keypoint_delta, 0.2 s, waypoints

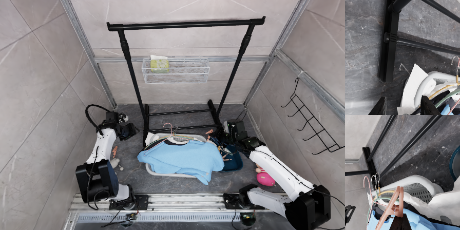R 219 686 430, -47 66 59, 61 73 -32, 3. L -230 717 470, 39 79 47, 83 -52 18, 38. Camera 890, 0 76 65, 100 1 0

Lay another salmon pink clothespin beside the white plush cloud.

R485498498477475500470472507 L523492496522453525526475532
